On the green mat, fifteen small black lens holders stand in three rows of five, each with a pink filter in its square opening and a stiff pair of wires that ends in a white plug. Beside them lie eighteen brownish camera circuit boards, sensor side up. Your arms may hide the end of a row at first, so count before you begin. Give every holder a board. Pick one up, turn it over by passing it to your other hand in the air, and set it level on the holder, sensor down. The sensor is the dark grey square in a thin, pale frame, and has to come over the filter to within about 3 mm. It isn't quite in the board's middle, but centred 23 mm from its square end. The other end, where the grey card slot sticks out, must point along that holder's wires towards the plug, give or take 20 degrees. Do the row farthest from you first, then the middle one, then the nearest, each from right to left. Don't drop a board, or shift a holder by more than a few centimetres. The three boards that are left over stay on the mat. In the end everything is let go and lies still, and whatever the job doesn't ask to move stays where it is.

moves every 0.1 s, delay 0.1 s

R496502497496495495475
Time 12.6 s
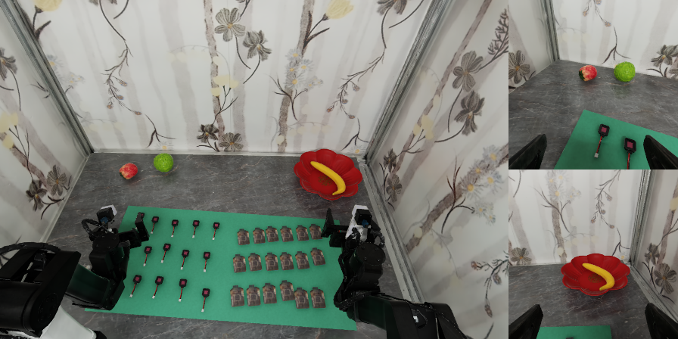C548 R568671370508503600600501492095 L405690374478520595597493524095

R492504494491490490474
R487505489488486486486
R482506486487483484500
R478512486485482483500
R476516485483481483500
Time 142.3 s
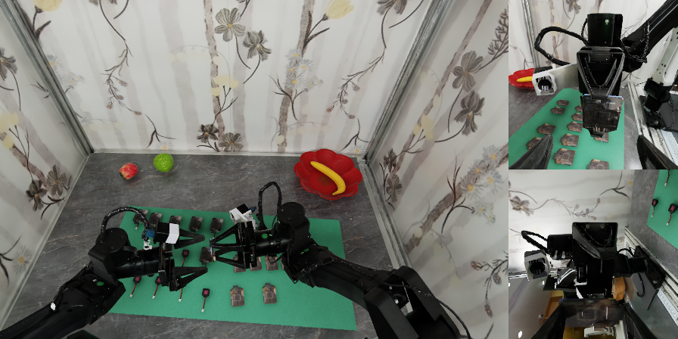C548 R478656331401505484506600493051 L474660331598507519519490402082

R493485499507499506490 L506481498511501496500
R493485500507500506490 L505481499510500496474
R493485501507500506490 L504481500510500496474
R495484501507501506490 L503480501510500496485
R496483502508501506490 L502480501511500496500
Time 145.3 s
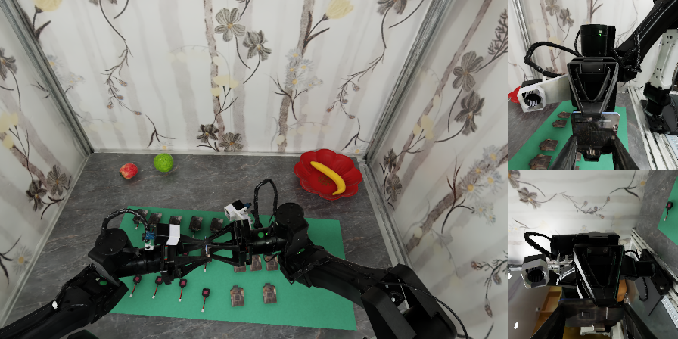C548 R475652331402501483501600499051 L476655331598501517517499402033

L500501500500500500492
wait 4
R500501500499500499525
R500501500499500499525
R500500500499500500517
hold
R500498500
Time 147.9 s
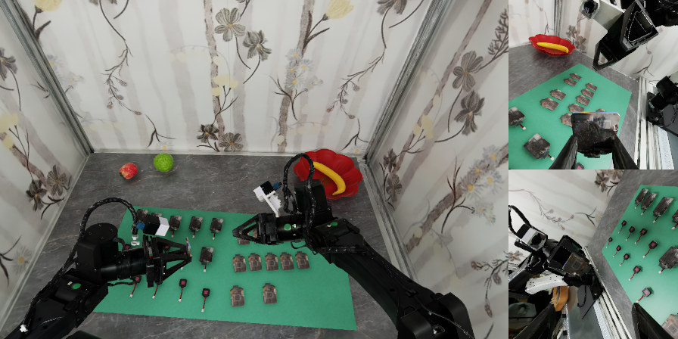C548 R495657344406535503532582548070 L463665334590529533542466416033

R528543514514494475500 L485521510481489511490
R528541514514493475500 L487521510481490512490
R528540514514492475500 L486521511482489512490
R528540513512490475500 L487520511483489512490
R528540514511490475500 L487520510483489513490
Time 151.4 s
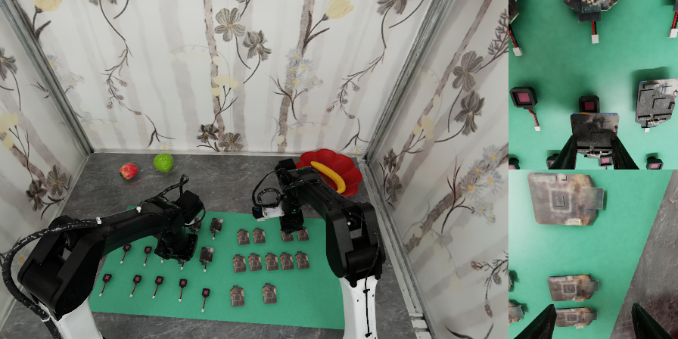C548 R531707381498600508489492599070 L450709351503600503599498485033

R505512482491499496500 L493499492495498504490
R503507486493499497500 L494500492496499503490
R502504491496500498500 L495500494496499502490
R501502494 L497500496
R501501498 L499500498
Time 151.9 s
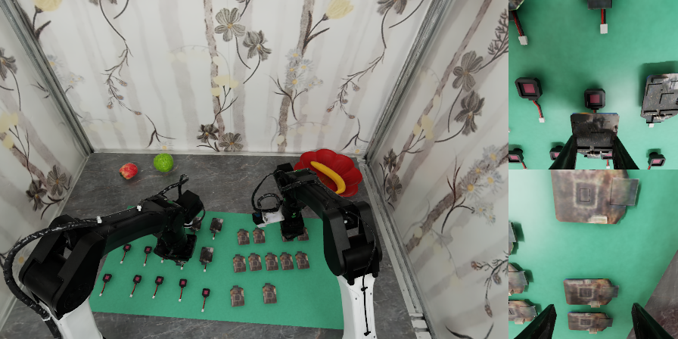C548 R531710377502600500488500599070 L449709349499600499599500487033

hold
hold
hold
R500506499499502500500 L501501507
R500511498 L502502513500500500490
R500511498499503500500 L503502513
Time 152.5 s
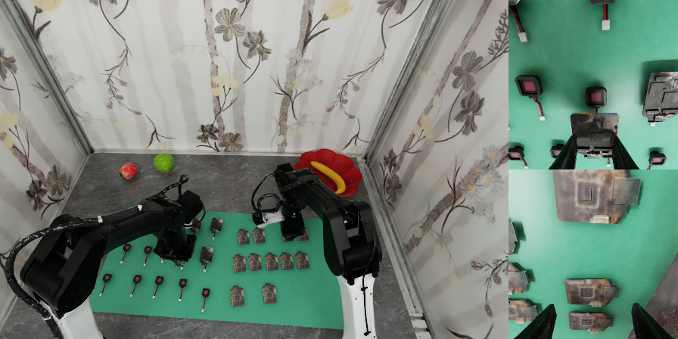C548 R532711377502600500488501599070 L449709351499600499599501487033

R500512499 L501503512499501501490
R499510503 L499504510
R498509504 L498503509
R498509504 L497505505
R498509503 L497506502
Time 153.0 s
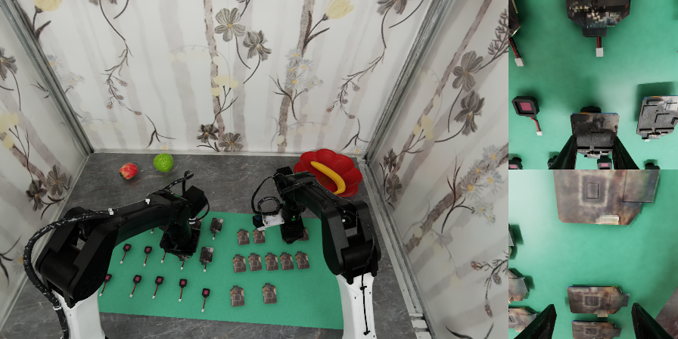C548 R532714376502600498489502599070 L451711354499600498599501488033

R498508503 L497506502
R498507503 L497507502
R498507503 L497508502
R498506503 L497508501
R498505503 L497508501
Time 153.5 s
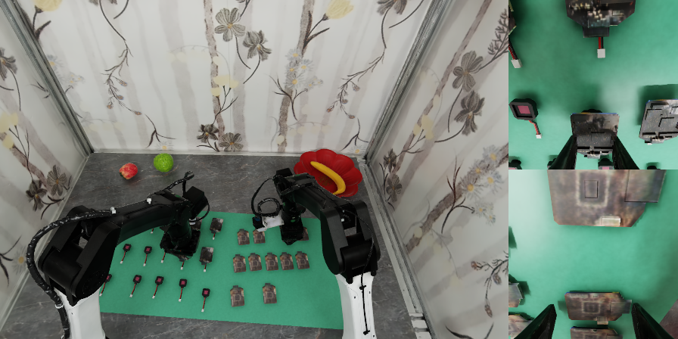C548 R532715376502600498490502599070 L451712354498600497599501487033

R498504503 L496508500
R499503503 L496507499
R499503503 L496507498
R499503502 L495506498
R499502501 L495506498
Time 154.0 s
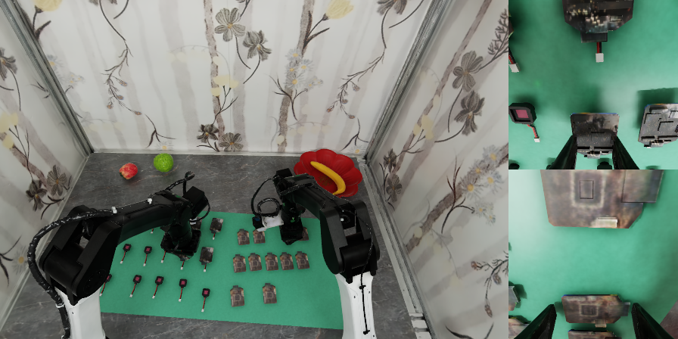C548 R532716377502600499490501600070 L451713355499600498599501487033

L496505499
L498503500
hold
hold
hold
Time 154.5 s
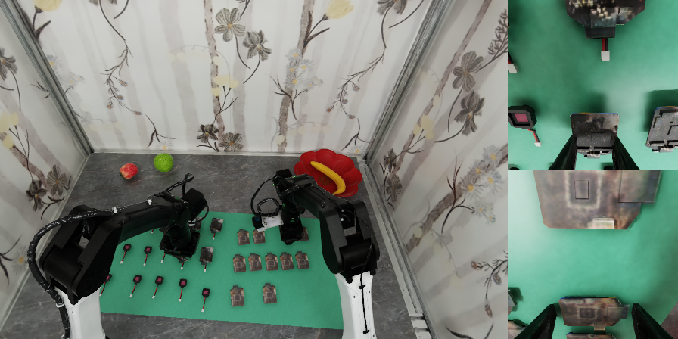C548 R532716377502600499491501600070 L450714354498600497599502486033

hold
R500500500500500501473 L500499500500500500521
R500500499500500500473 L500499500500500500521
R500500500500500500486 L500499500500500500515
R500500500500500500492
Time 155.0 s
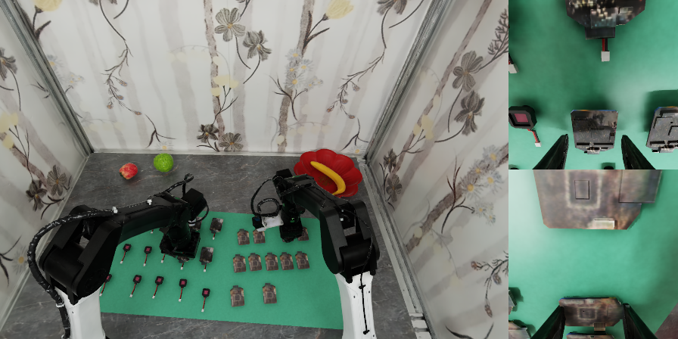C548 R532716377502600499491501600051 L450714354498600497599502486052

R500500500500500500492
R500500500500500500492
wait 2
R500493500 L500492501
R500486500 L500485501
R500474500 L501474501
R500463500 L501463502
R497459500502506506490 L502463502505502493500
R496460498503513511490 L502466500509504487500
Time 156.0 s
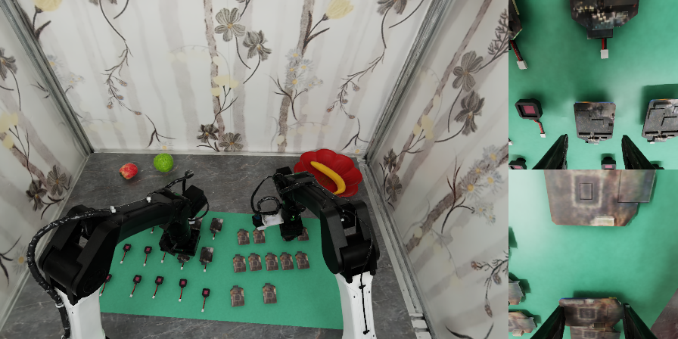C548 R531712377502600498491502600051 L450709355498600498599502486052

R493458492503518515490 L504469496512506482530
R489455489504521518490 L508472496513508479530
R486454487503522520490 L515471498515510477516
R481453487503522521490 L518469500517511476500
R478455488502522522490 L520468499518512476500
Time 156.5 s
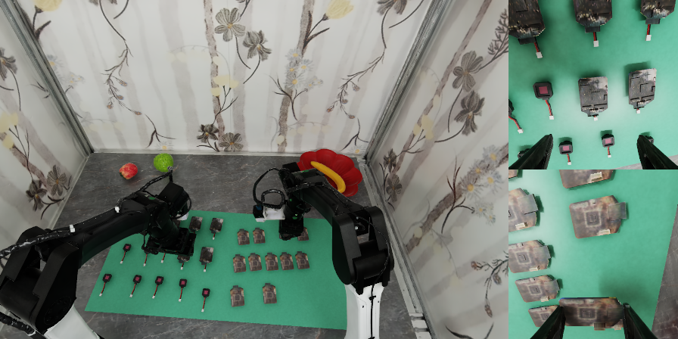C548 R527702371484599500513503599051 L448700352518598509596485479082

R476456487502522523490 L521467498518512476500
R474457486500522524490 L523466498519513477500
R473456485499521525490 L523466498520513477500
R471456486499520526490 L523465498521514478500
R470456486498519526490 L523464498522514478500
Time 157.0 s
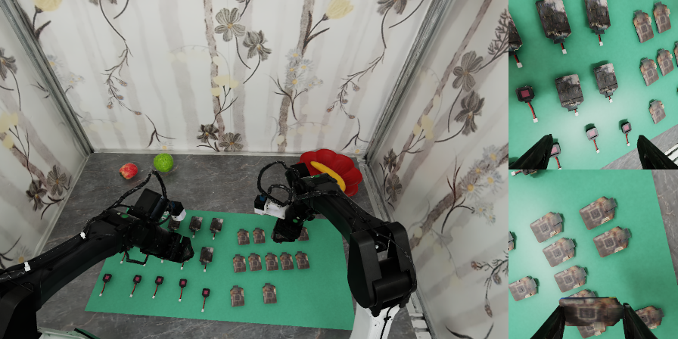C548 R520692363462592503537513592051 L452692347541588522588468464082

R470456485497517527490 L524462498523515478500
R468455485496516527490 L524461497523515478500
R467455484495514528490 L524461496524516479500
R466455484494513528490 L524460496525516479500
R466454484493512529490 L523459495526516480500
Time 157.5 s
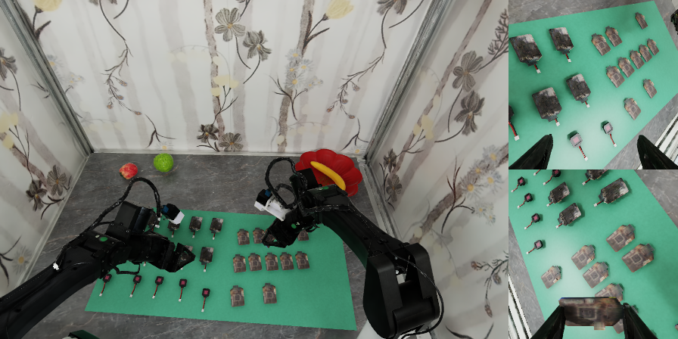C548 R511683354440580504550533580051 L456684343561572532574461446082

R466454484493511529490 L523457494526517481500
R467453483492510529490 L523456494527517481500
R467451483491509529490 L523456493528517481500
R467450484490507529490 L522456491528517482500
R467450484490506529490 L521455490529517483500
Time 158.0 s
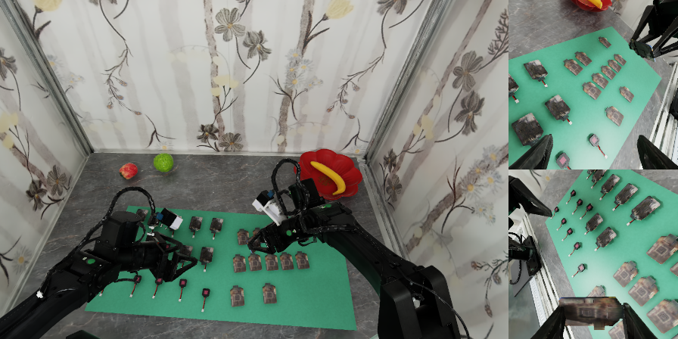C548 R501674346421562503549560563051 L461677339577553535558463428082

R467450483489504529490 L521453490530517483500
R468450482489503529490 L521453488531518484500
R468448483489501528490 L522454486531518485500
R468446483489500528490 L521453485532518485500
R470446485488498527490 L521454484533518486500
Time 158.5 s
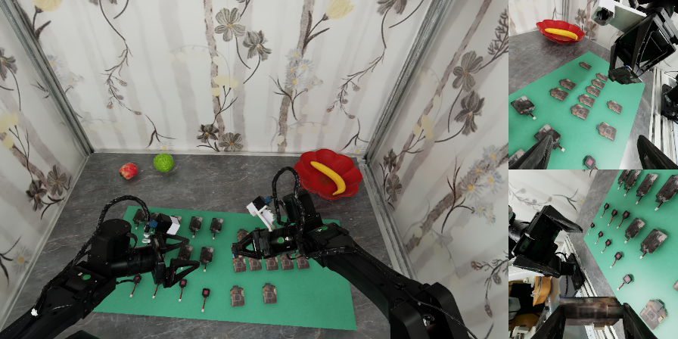C548 R490667337408540497535584542051 L466669336588532534543476413082

R473448486489497526490 L519456483533517486500
R481452492495497522490 L515460486528514489500
R484455493495496521490 L513463487528513489500
R486459494494495520490 L512465487528513489500
R488465494495495517490 L511470487525512491500
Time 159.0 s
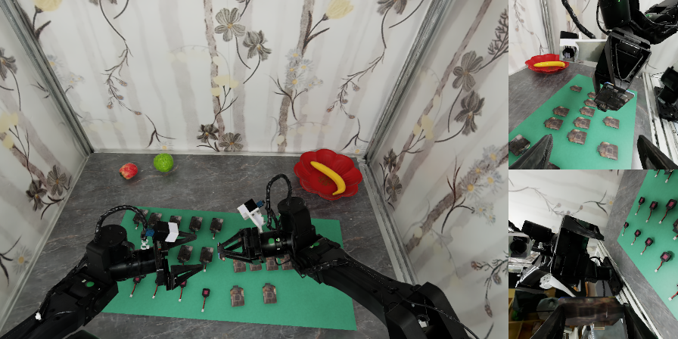C548 R482660333402518490516596523051 L470662334594516529530494405082

R490470495495494515490 L510473488524512491500
R491470496495494515490 L509473489525513491500
R491473496499495513490 L510477490521511492500
R492475496503496511490 L510478490517508494500
R494475496507498509490 L509477490515506495500
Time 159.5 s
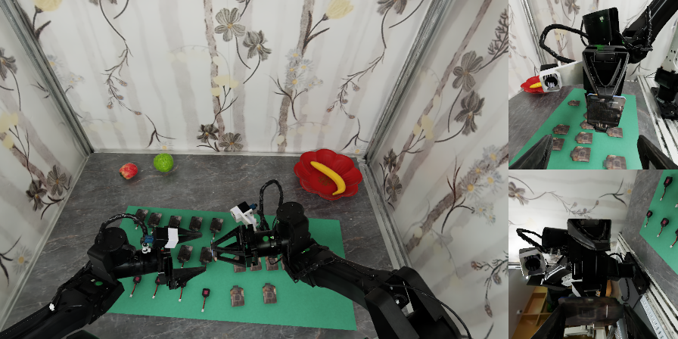C548 R478658332402507484506600507051 L473660333597507522522506403082

R494476498509499508490 L509479492512505495500
R494480499509500507490 L508481494511504496500
R494481500509500507490 L508482496510503496500
R495481502509501506490 L507481496509503496473
R495481503509501506490 L506481497509502496473
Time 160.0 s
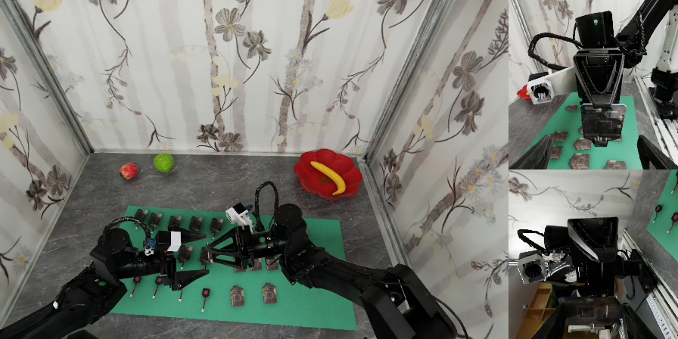C548 R476657330402505481504600507051 L475660332598507519519509402071

R496481504509502506490 L505480498509502495485
R497481504509502506490 L504479498510502495500
R497480504510502506490 L504479497510502495500
R497480504510502506490 L504479496509503495500
R497480504510502506490 L503479496509503496500
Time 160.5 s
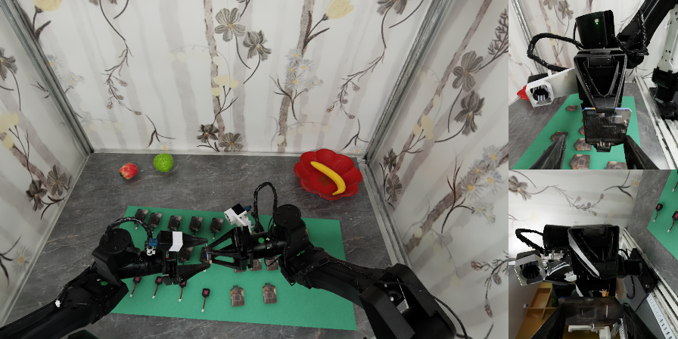C548 R476657330402505481504600507051 L476660332598506520519510402056

R498480504509502506490 L503481497508502496500
R499482504508501506490 L502484498506502497500
R500487502506501504490 L501487498505501497500
R500492501504500503490 L500492499503501498500
R501496500 L500496499
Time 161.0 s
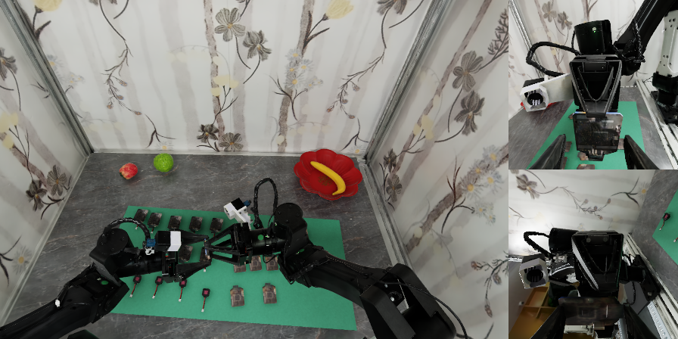C548 R475653331402502483499599514051 L476655332598501519519516403056

R501498500
hold
hold
hold
L500501500499500501468
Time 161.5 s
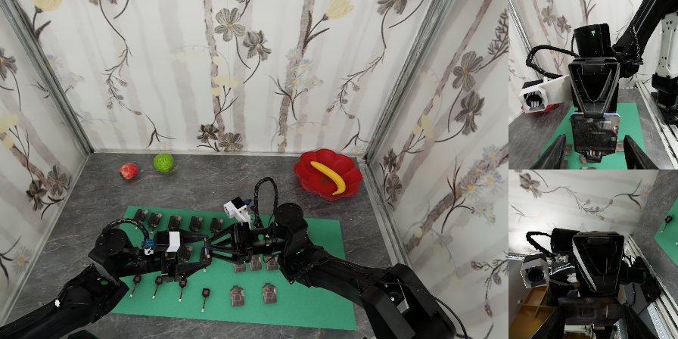C548 R475652331402501483498599516051 L476655331598500518518517403056

L500501500499500501468
L500501500499500501483
L500502500499500501492
L500502500499500501492
L500502500499500501492
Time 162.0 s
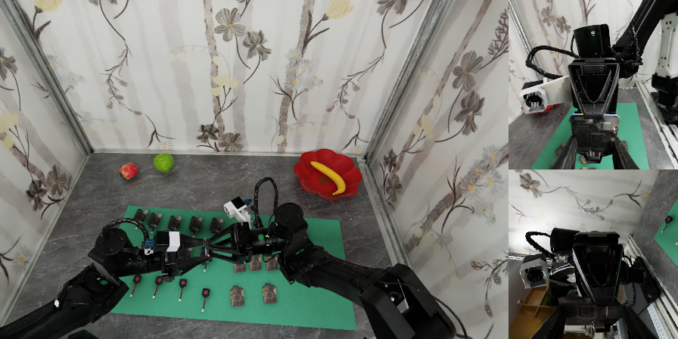C548 R475652331402501483498599516051 L476654331598500518518517403033

L500502500
L500502500
L500502500
L500502500
R500501500500500499525 L500502500
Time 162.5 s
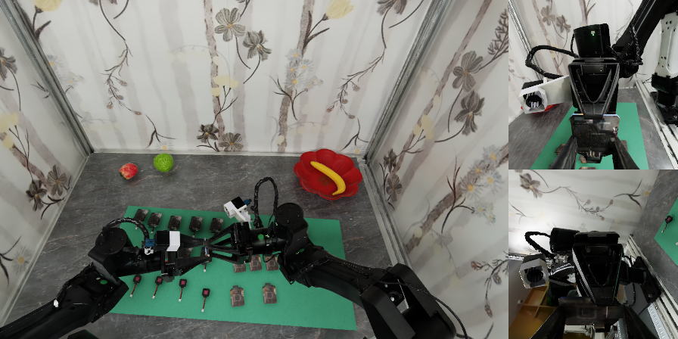C548 R475652331402501483498599516051 L476654331598501518518517403033

R500500500500500499525 L500502500
R500500500500500499517
hold
hold
hold
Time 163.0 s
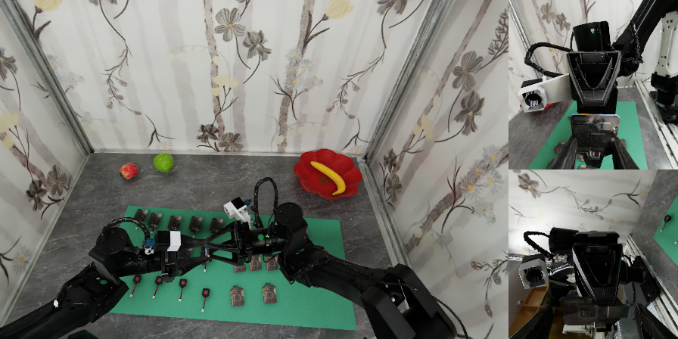C548 R475652331402502483499599515075 L476655331598502518517515403033

R505500501 L494500499
R511500502 L489500499
R515501502505505497500 L485501497495496501490
R517504503511510493500 L483506498487492504490
R520512501515512488500 L480513499481490507490
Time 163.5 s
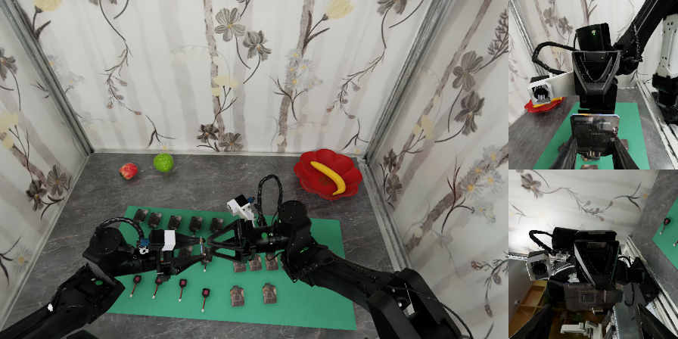C548 R478649331401503485500598522075 L473652330598501520519516403033

R522522504516513483500 L477521504476488508490
R524535508514513479494 L474527511473486510490
R525541509514512477494 L474530513473485510490
R525543507515509476500 L474531513473486510490
R525541504516506475500 L475532513474486510490
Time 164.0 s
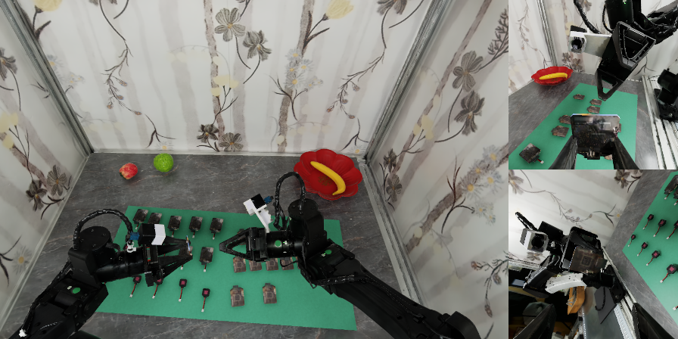C548 R487654331403524502522588542070 L464658333593517533535495406033

R524540503516503474500 L476532513476486511490
R524539502516500474500 L477532512477487511490
R524541501515498473500 L477532512478487512490
R524541500515497473500 L477534513478487512490
R524541499514494473500 L478533512479487513490
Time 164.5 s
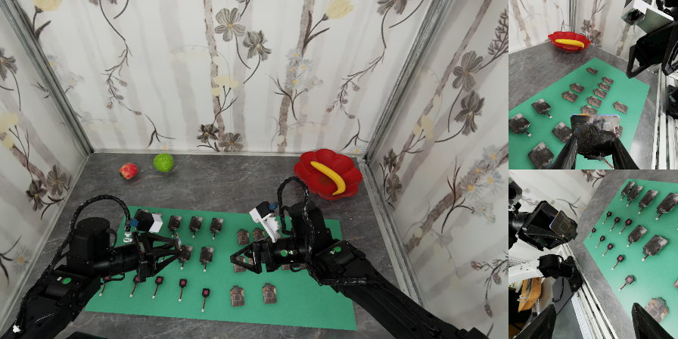C548 R495665331414550511546567559070 L455667338583538541552476418033

R523540498513492474500 L478532512480487514490
R522539497512490474500 L478531512481487514490
R520541497511490473500 L477530513482487514490
R520544497509488473500 L477532513482487515490
R519544496508487473500 L478532512481487515490
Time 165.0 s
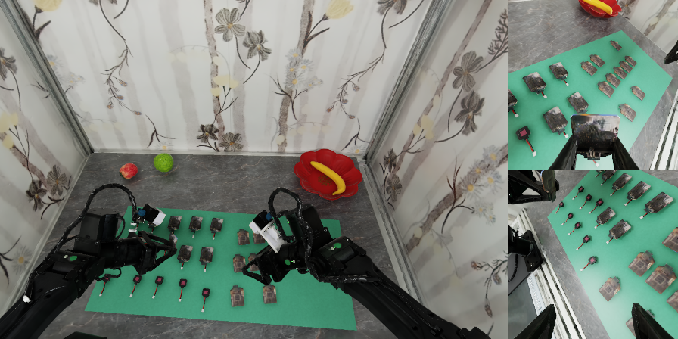C548 R502675331431571514554539574070 L448678344568561541568468434033

R519543496507485474500 L478532512481487515490
R518542496506484474500 L479532511481486515490
R518541496505483475500 L480532510481487516490
R518541495505483475500 L480532509481487517490
R518541494504482475500 L481532508481488517490
